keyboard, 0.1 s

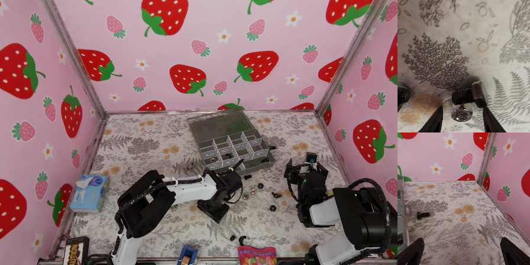R 398 785 484, 29 22 93, 96 -12 -27, 96. L 36 883 323, 0 100 -1, 77 -1 -64, 51. Camera 900, -2 77 64, 100 2 0

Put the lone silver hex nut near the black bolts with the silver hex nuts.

L> x4
